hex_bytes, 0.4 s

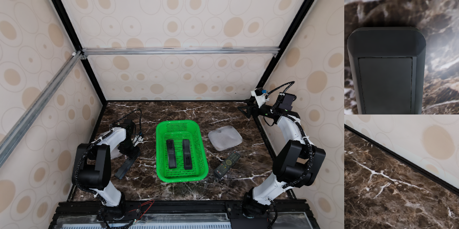R 396 607 588, -63 34 70, 74 0 67, 75. L -222 827 392, 1 100 -3, 87 -3 -50, 47. Camera 881, 1 76 65, 100 -1 0

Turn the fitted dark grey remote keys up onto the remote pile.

8008008008008008003297A47E081D8688C07FD2E4
